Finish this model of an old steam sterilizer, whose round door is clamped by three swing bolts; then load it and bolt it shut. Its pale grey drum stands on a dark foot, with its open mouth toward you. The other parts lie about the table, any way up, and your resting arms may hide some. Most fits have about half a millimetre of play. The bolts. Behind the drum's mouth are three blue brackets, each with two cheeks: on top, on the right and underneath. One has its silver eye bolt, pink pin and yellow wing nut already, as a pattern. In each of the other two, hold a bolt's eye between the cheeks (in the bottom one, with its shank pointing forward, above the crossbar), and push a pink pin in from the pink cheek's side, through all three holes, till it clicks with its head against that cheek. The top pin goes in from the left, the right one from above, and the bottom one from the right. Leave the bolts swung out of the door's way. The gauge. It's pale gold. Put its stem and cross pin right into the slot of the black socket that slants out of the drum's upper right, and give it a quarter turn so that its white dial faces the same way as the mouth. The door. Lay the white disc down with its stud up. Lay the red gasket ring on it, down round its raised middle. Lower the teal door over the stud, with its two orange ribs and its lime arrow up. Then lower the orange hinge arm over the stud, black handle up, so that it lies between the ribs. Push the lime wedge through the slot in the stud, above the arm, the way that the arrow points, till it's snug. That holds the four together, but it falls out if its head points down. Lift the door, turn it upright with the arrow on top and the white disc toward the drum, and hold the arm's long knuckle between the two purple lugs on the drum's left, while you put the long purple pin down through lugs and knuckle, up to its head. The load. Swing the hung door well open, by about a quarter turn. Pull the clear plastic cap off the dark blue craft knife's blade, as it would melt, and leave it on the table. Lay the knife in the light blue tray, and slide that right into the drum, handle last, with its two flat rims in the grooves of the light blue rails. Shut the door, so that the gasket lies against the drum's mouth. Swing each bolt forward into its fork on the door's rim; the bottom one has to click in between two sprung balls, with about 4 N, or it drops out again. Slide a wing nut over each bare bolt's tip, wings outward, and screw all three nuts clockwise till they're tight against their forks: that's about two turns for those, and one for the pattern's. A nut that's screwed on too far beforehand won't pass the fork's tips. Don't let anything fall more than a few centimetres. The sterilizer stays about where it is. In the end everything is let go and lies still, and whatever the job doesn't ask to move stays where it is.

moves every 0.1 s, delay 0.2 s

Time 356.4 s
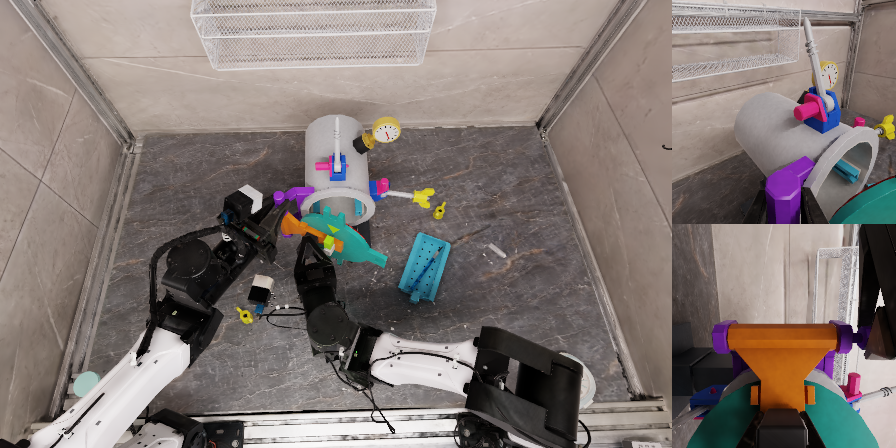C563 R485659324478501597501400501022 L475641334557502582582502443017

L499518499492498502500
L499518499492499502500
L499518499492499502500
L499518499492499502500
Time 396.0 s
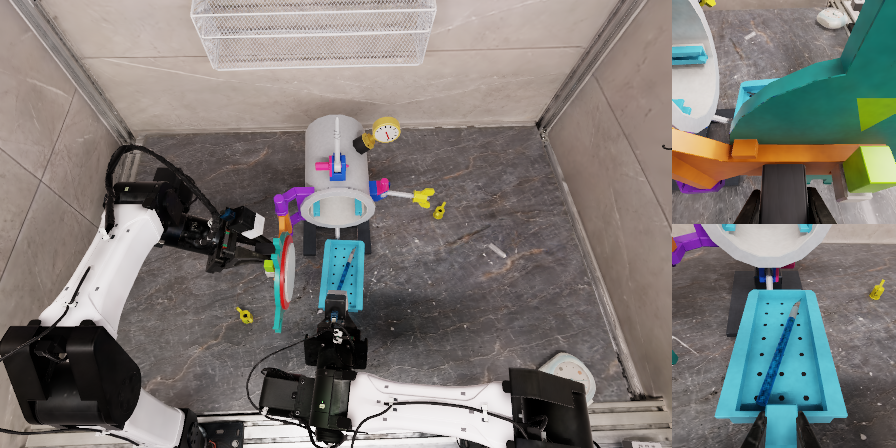C563 R500675295508548588600496493018 L468660318586551496496499400024

R496471502510496505490
R498473502509497504490
R500474501509497504490
R501474501508497504490
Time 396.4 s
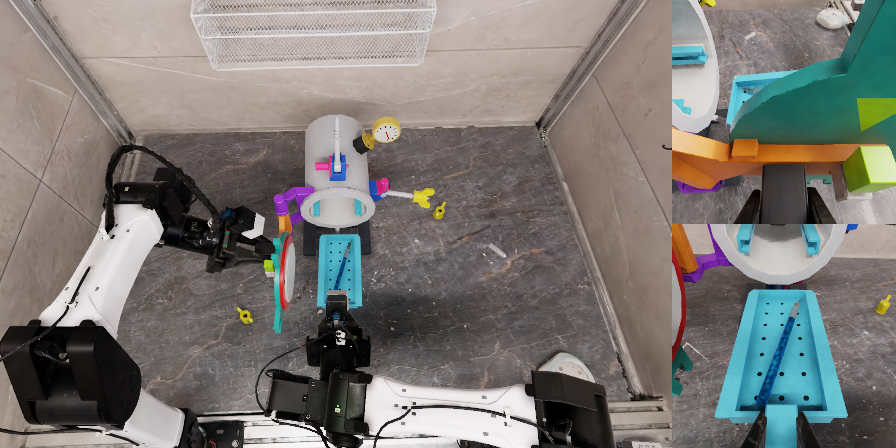C563 R499672296503544590600497499018 L468660318586551496496499400024

R501475500508498504490
R500476500507498505490
R499479500507499505490
R500481500506500505490
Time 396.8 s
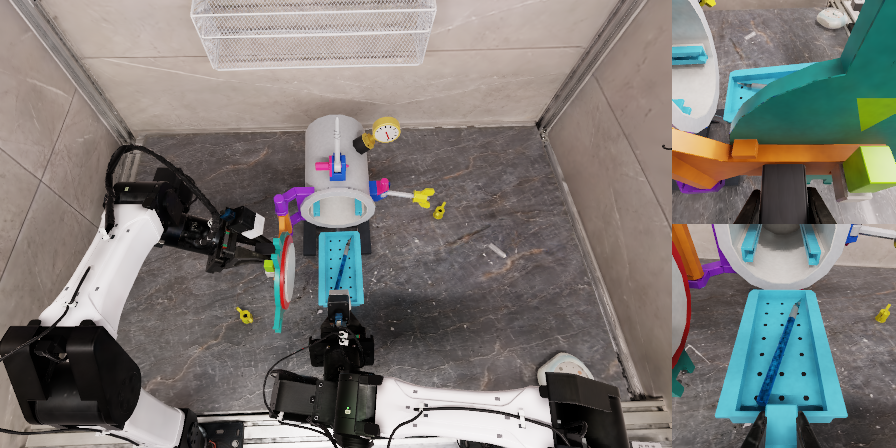C563 R500669296500542591600496502018 L468660318586551496496499400024

R499481501506500505490
R499481500506500505490
R499481500506500505490
R499483500505500505490
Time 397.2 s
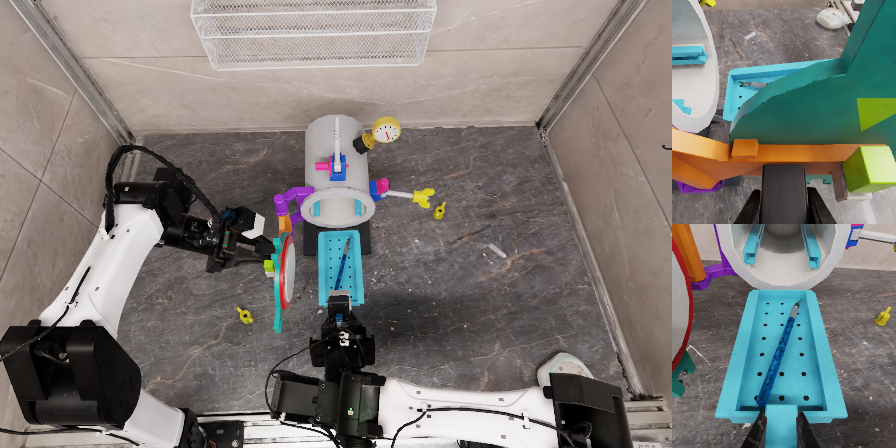C563 R500669296499541591600495503018 L468660318586551496496499400024

R500489501504501504490
R500496501
hold
R500502500
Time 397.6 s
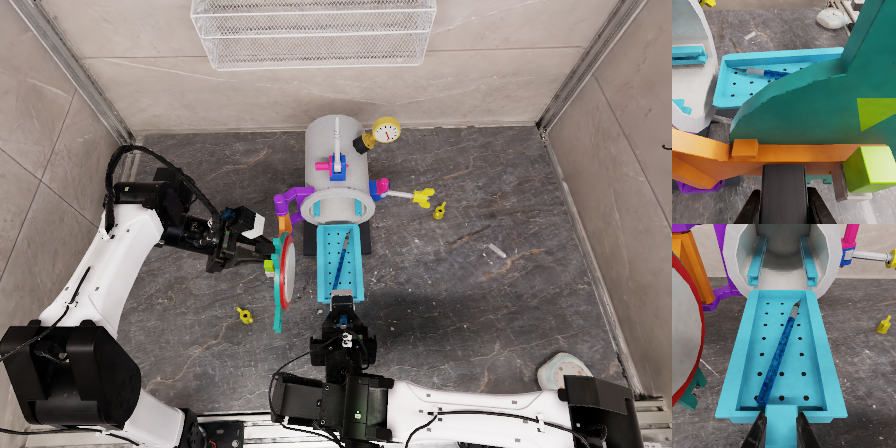C563 R500664296498537593600500502018 L468660318586551496496499400024

R499503500
R499503500
R499503500
R500503500
R500503500
R499503500
R499502500
R499502500
R498501504
R496499507500500502490
R496499507
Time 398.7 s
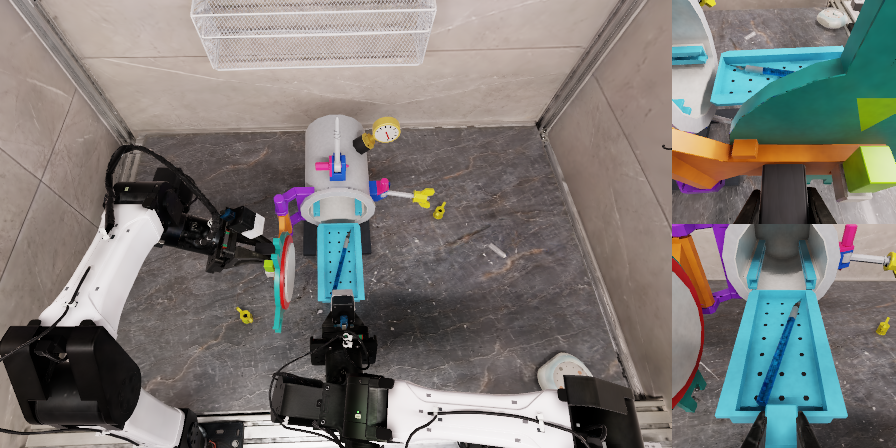C563 R500664296498536593600500502018 L468660318586551496496499400024

R497501508
R500502510
R501503510
R501502510499499497490
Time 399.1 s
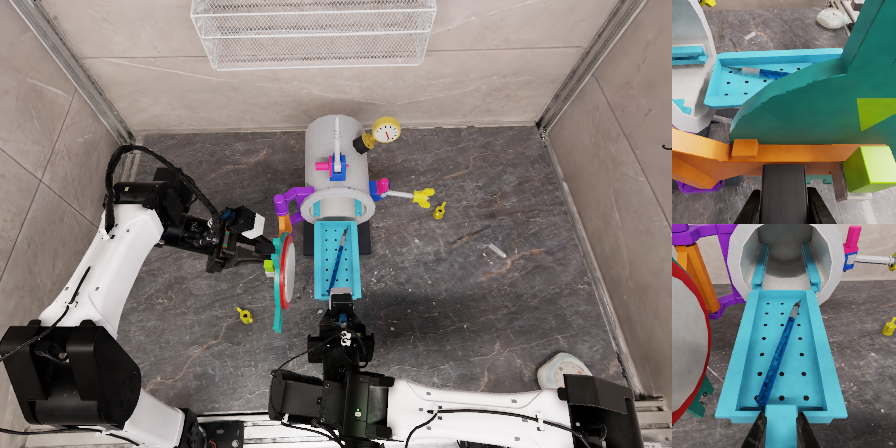C563 R499663297497535594600503502018 L468660318586551496496500400024

R501501509499499497490
R501501508
R501501505
R500500503
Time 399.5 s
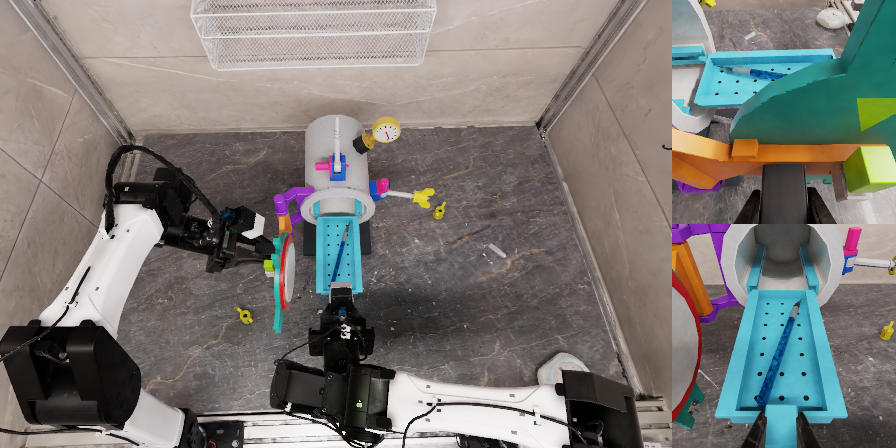C563 R499664300498534594600501502018 L468660318586551496496500400024

hold
hold
hold
hold
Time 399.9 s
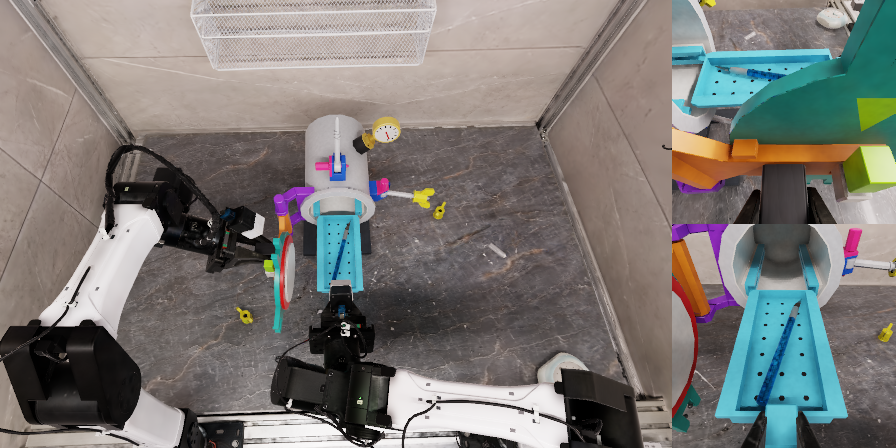C563 R500665301499534594600500502018 L468660318586551496496500400024

hold
hold
hold
R500498500
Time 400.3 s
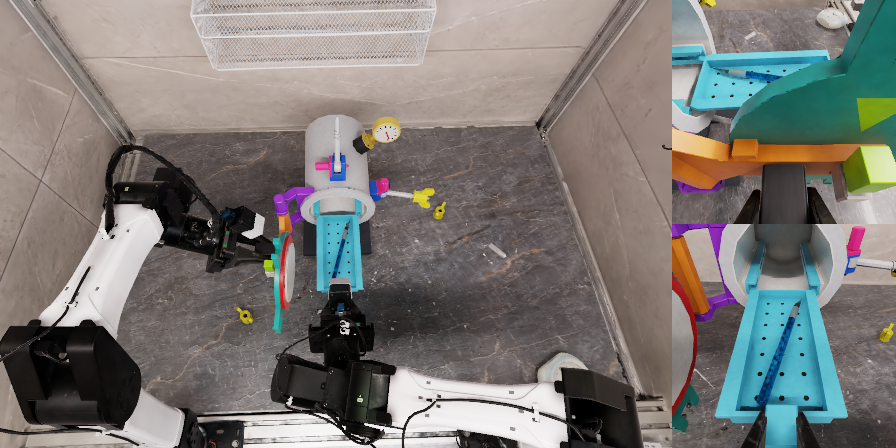C563 R499665301498535594600499502018 L468660318586551496496500400024

R500498500
hold
hold
hold
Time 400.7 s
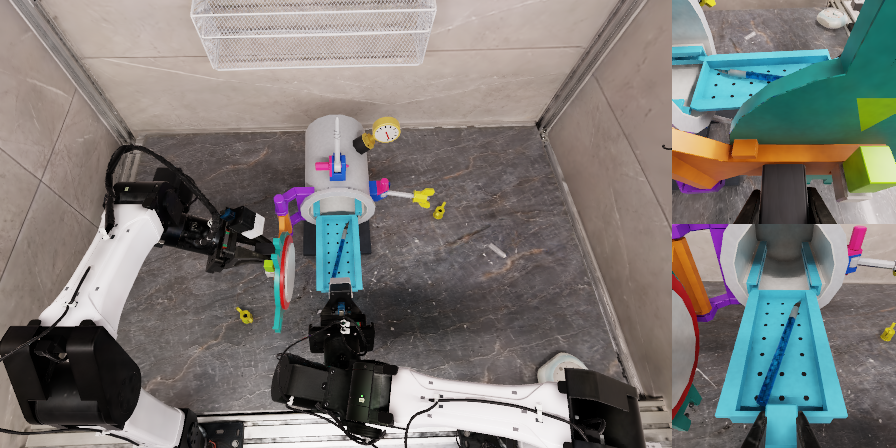C563 R499664301498536593600500503018 L468660318586551496496500400024

R501499500
R502499501
R502499502
R502500503
R501501504
R500502504
R500501504
R500501505
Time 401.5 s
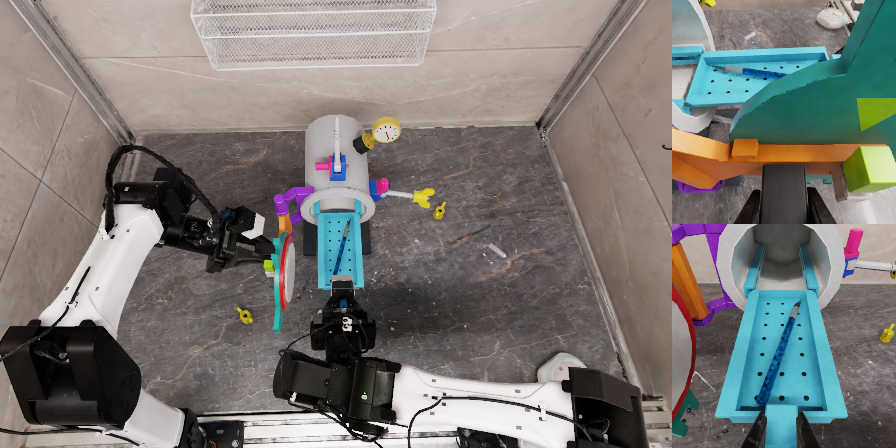C563 R500664302498535594600500502018 L468660318586551496496500400024

R500501506
R499501507
R499501508
R499501509
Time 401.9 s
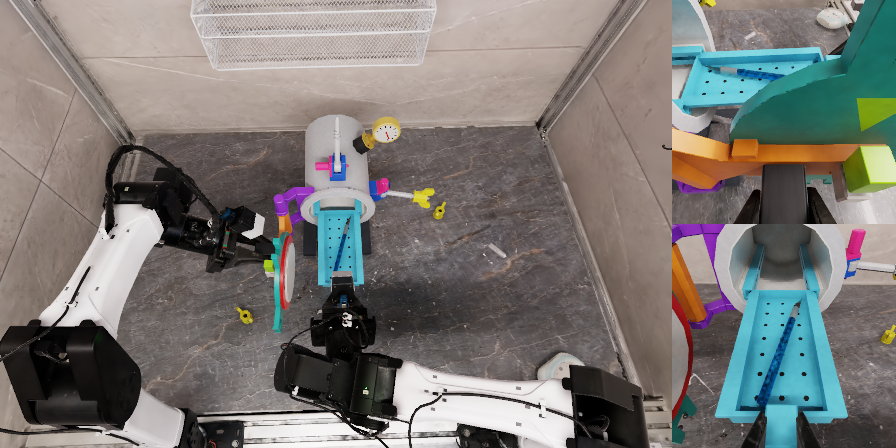C563 R500664304498536593600500502018 L468660318586551496496500400024

R499501506
R500501507
R500501508
R500501506
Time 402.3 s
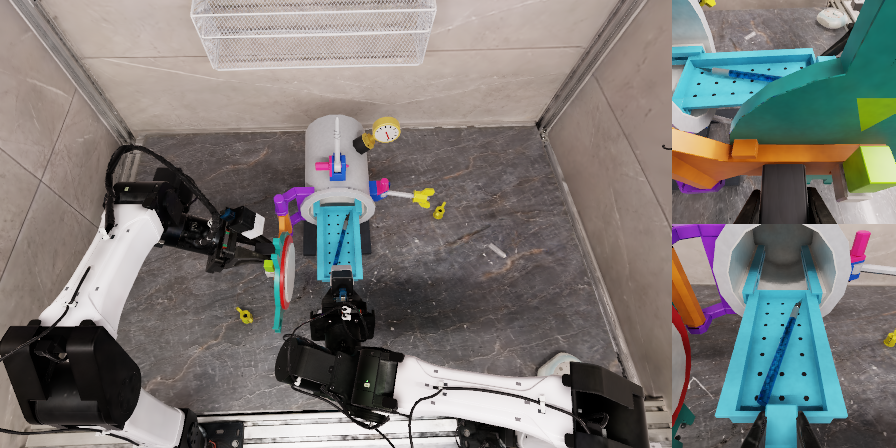C563 R500664306497536593600500503018 L468660318586551496496500400024

R500501504
hold
hold
hold
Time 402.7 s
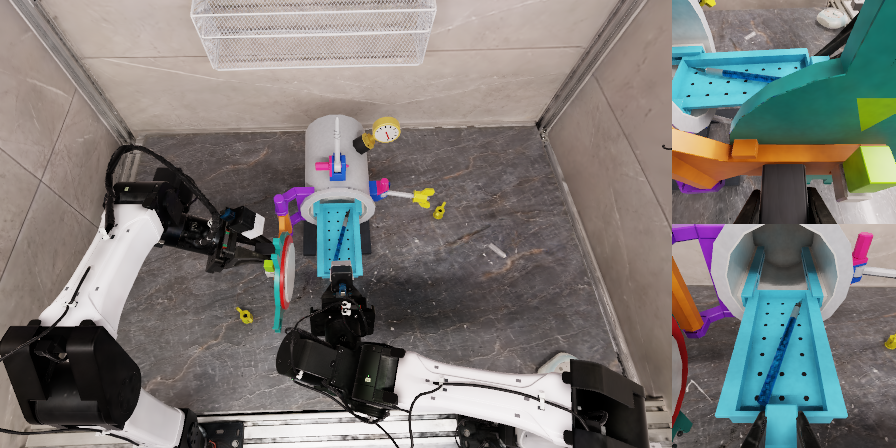C563 R500664307497536593600500503018 L468660318586551496496500400024

hold
R497500504500499501490
R493498508500499503490
R493499516500498503490
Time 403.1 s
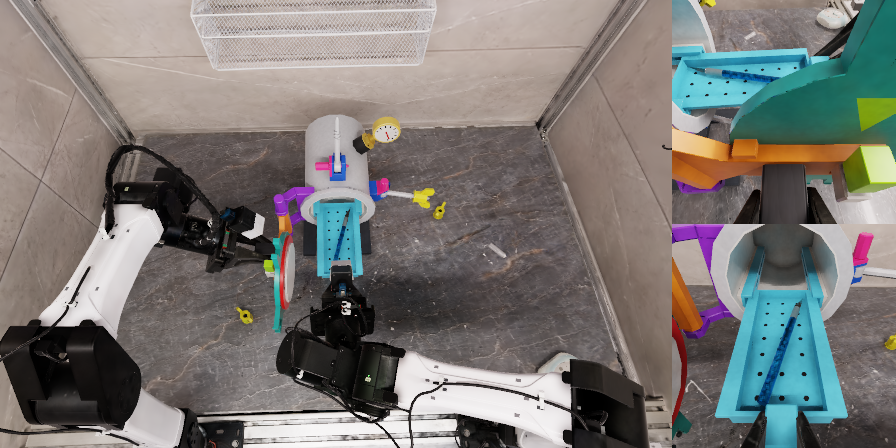C563 R500664308497536593600500503018 L468660318586551496496500400024

R493499522
R493499527501499502490
R493500530
R493501532
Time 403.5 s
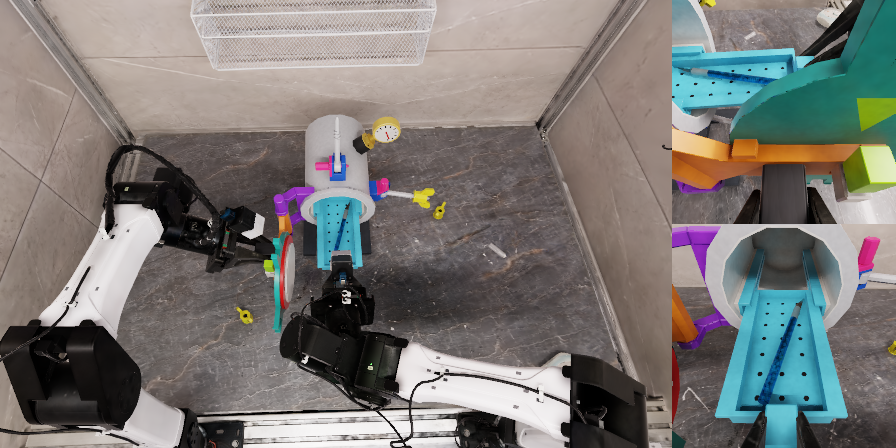C563 R500664312497536593600500503018 L468660318586551496496500400024

R493500538501500501490
R493500538
R493500539
R494500538
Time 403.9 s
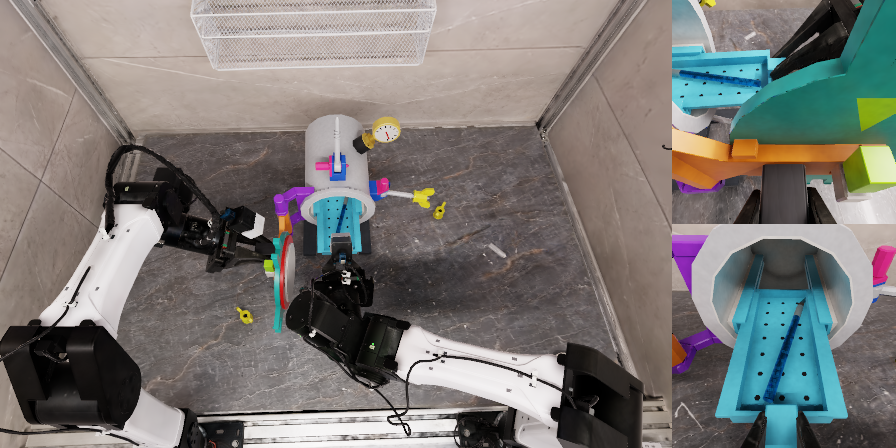C563 R499664320496536593600500504018 L468660318586551496496500400024

R494500537
R495500535
R496500532501500500490
R496500528
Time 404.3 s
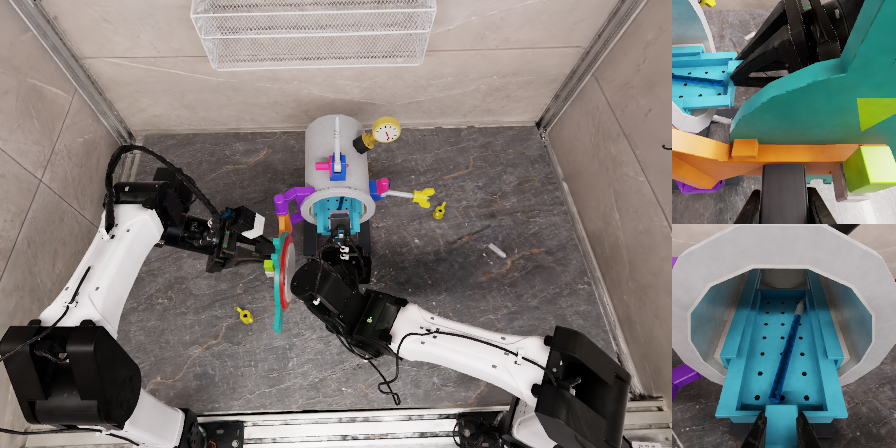C563 R499664331497536593600501503018 L468660318586551496496500400024

R496500524
R497500522
R497500520
R497500518
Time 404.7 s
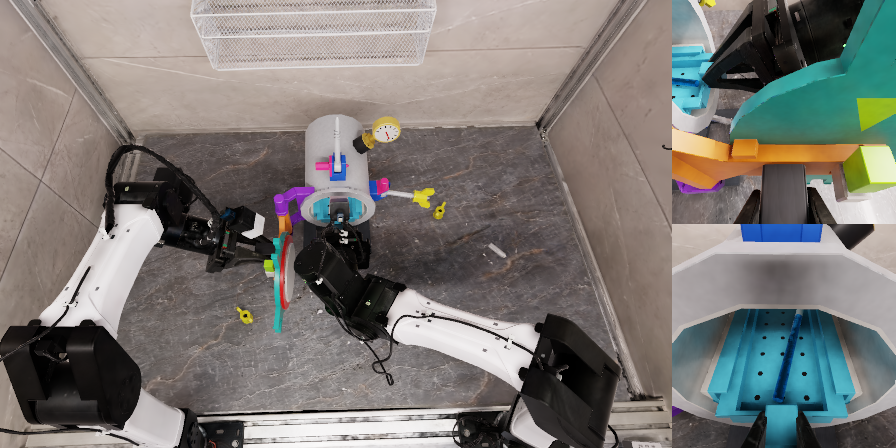C563 R499664337497536593600500504018 L468660318586551496496500400024

R497500518501501500490
R498500519
R498500517
R498500514
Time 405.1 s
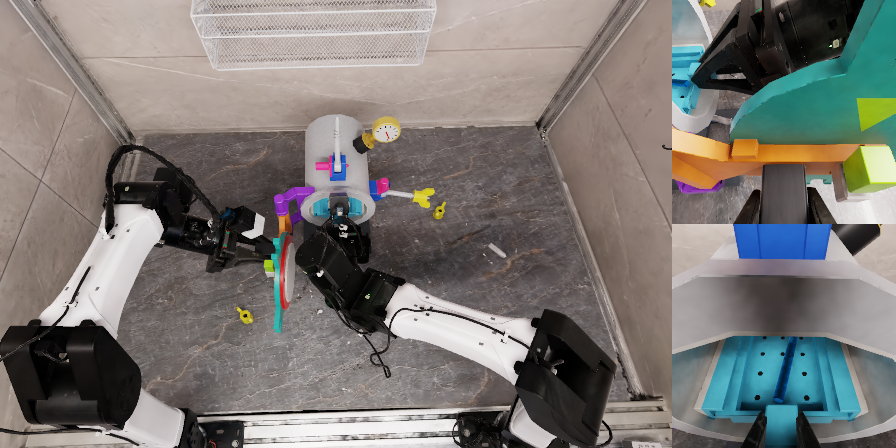C563 R499664340497536593600500504018 L468660318586551496496500400024

R498501513
R498501513
R498501512
R498500511
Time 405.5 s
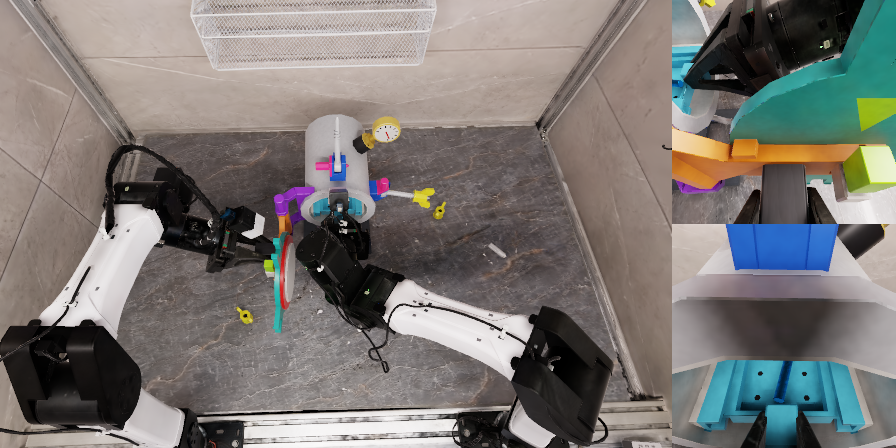C563 R499664341497536593600500504018 L468660318586551496496500400024

R498501510
R498500510
R498501510
R498501508
R498501503
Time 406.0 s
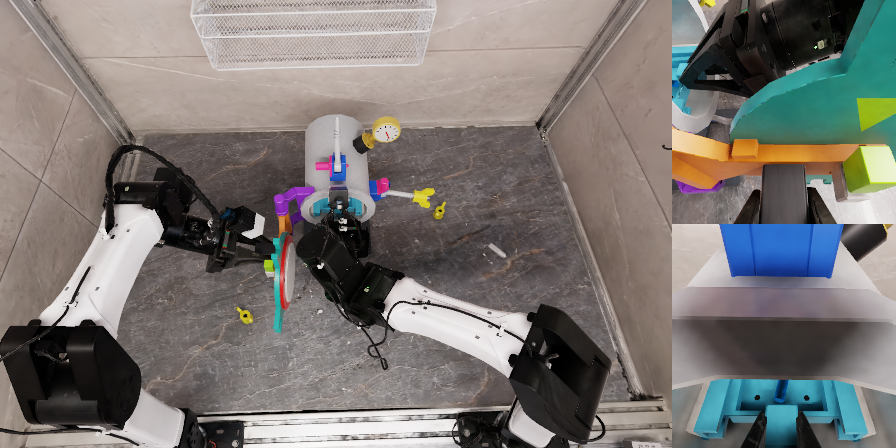C563 R499664343497536593600500503018 L468660318586551496496500400024

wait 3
R499500500
R499500502
R499501503
R499500503
R499500503
R499500503
R499500503
R499500503
R499500503
R499500503
R499500503
R499500503
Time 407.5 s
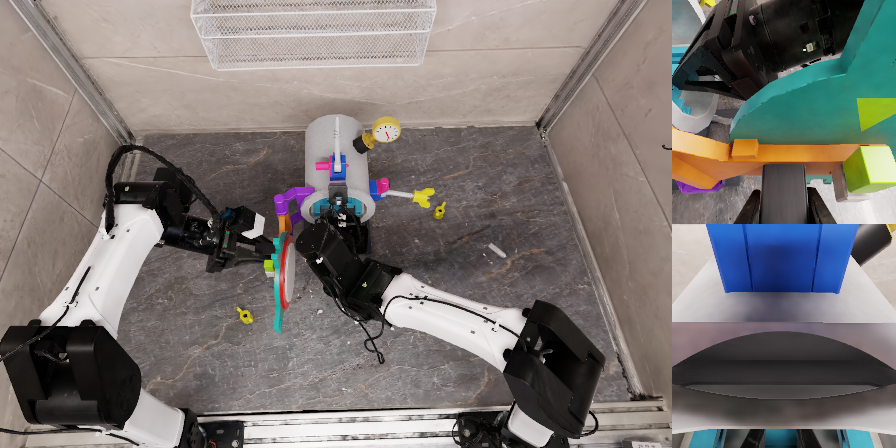C563 R499664344498535594600500503018 L468660318586551496496500400024

R499500503
R499500503
R499500503
R499500503
R499500503
R499500503500500500523
R499500503500500500523
R499501502500500500516
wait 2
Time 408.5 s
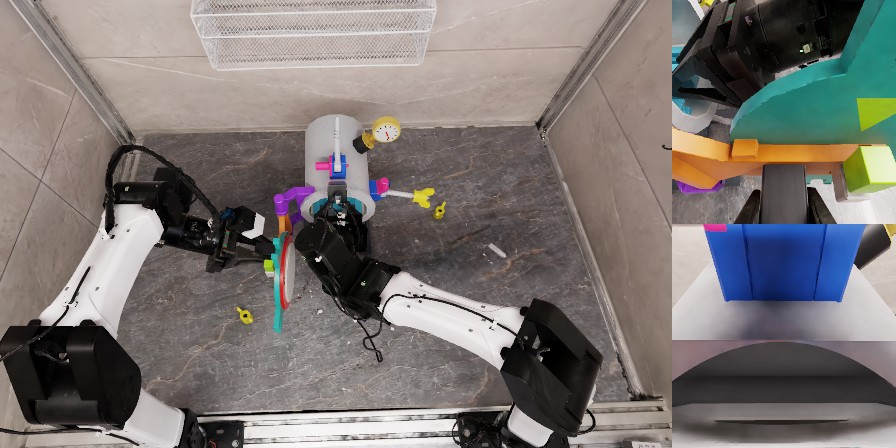C563 R499664345499535594600499502039 L468660318586551496496500400024

hold
R501501495499500500500
R503501491499501500500
R502500481499500501500
R501498472499499502500
R501500468499498504500
R499499465499496506500
R501502475498495507500
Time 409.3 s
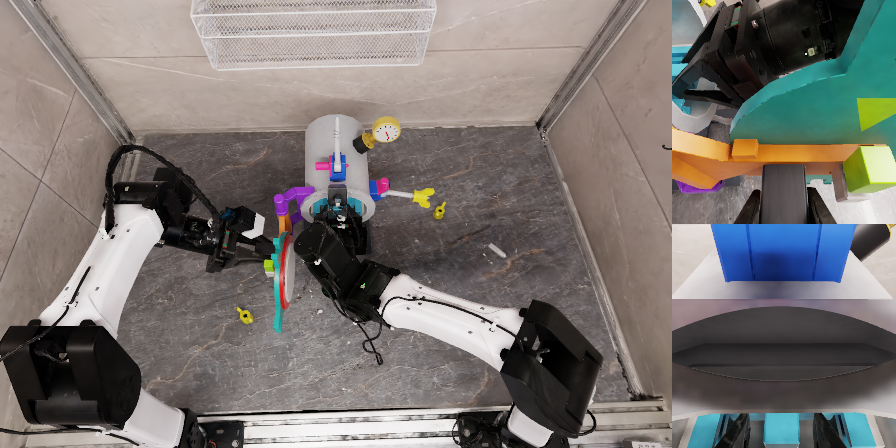C563 R498665343498535594600500502039 L468660318586551496496500400024

R502507484498495508500
R500512489497495509500
R497515489497493509500
R497514490497493509500
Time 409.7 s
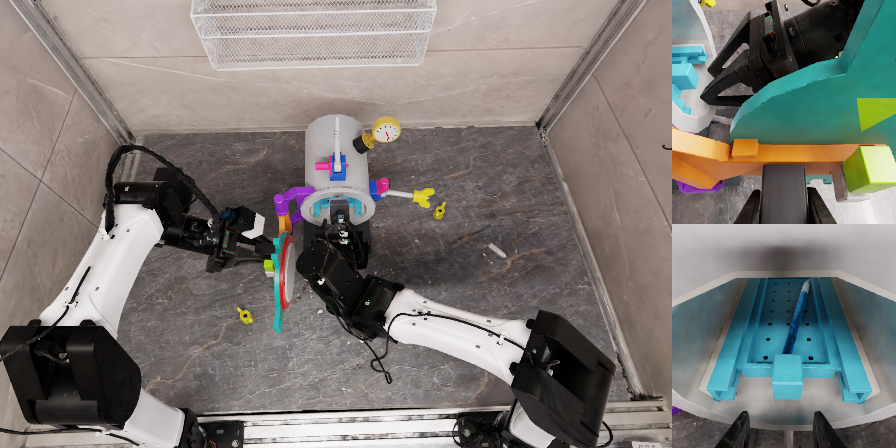C563 R498668337493537593600504506039 L468660318586551496496500400024

R498515491496493509500
R498514491496493509500
R498515490496493509500
R498515489496493508500
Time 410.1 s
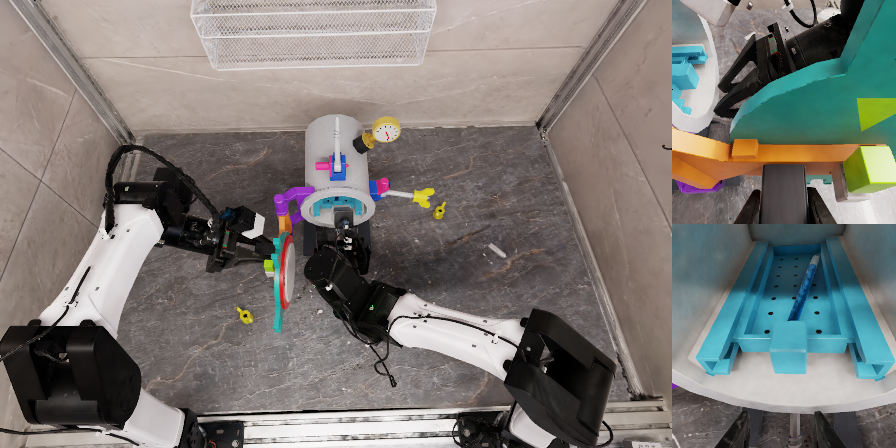C563 R497674336487539591599510510039 L468660318586551496496500400024

R498514489496494507500
R498512489497494507500
R498512489497494507500
R500514489496494507500
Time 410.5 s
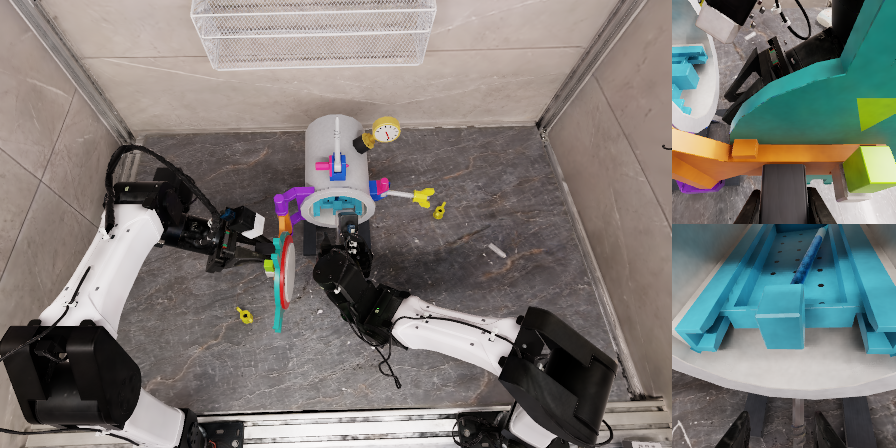C563 R497678335481540589598516514039 L468660318586551496496500400024

R499513489496494507500
R499513488496494506500
R499513488496493506500
R500516487495493505500 L500501502501500501490
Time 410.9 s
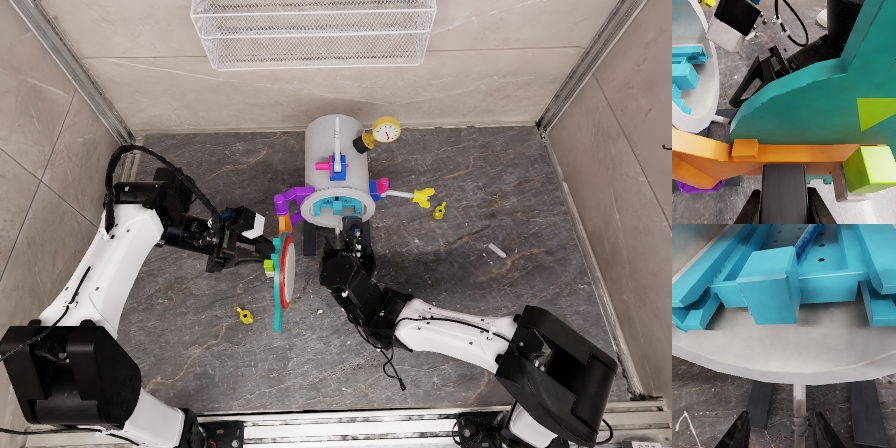C563 R497682334475541588596521518039 L468660318586551496496500400024

R501517486495493504500 L500502505502499501490
R503515486494493502500 L501502509504496501490
R504513486494492501500 L503501513506494501490
R509505490494492500500 L505500513506489501490
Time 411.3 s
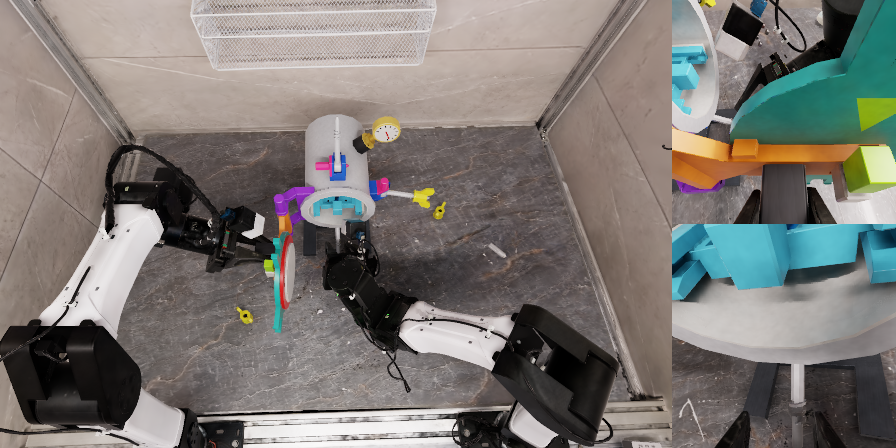C563 R498686333470543585595524521039 L468660318586551496496500400024

R512498492494492500500 L507500513506485501490
R515489493495491500500 L508499513506481502490
R516486491496490499500 L508498513506479502490
R517489488495489498500 L508498514505477502490
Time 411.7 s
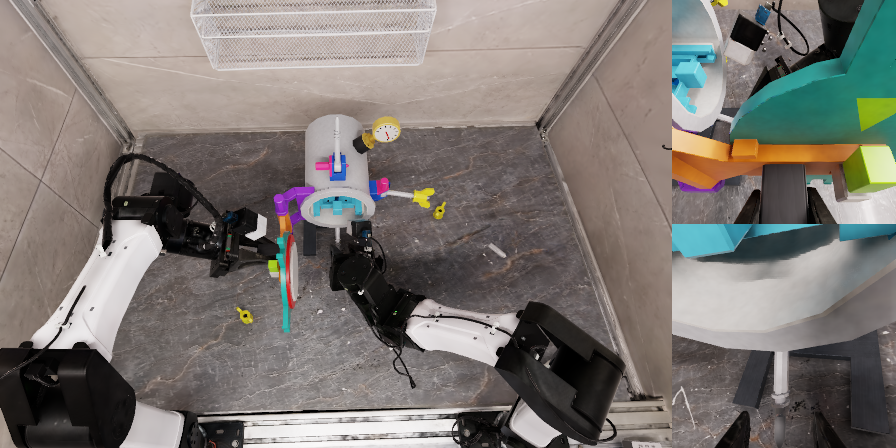C563 R501688334466547582594526524039 L469660318586551504505500400024

R517494486494489496500 L508498515505476503490
R518496484494489496500 L507498516504473503490
R520494486495490497500 L506498516504471503490
R519493488496492498500 L504499516504472503490
